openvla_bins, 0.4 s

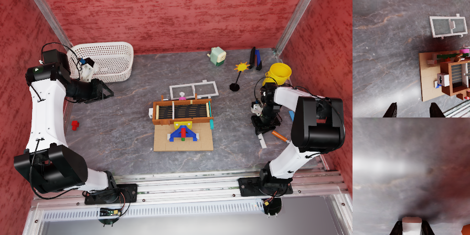R 375 66 890, 6 63 77, 99 -14 4, 18. L -256 -82 729, 46 5 89, 88 -15 -44, 35. Camera 831, -2 -49 -87

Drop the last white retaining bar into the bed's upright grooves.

129 125 122 128 128 129 0 143 118 132 130 130 132 104
